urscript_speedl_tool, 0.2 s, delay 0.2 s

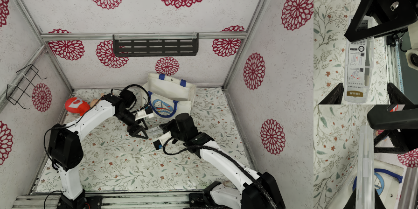R 23 702 423, -61 55 57, -36 -83 42, 19. L -61 707 402, 68 67 -28, 7 -45 -89, 67. Camera 892, -1 77 63, 100 1 0

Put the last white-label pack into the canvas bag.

speedl(in_tool([0.001, -0.002, 0.001, 0.00, 0.00, 0.00]), a=5) # right
rq_move(237) # right
speedl(in_tool([-0.003, -0.003, -0.006, -0.01, -0.01, -0.02]), a=5) # left
rq_move(68) # left
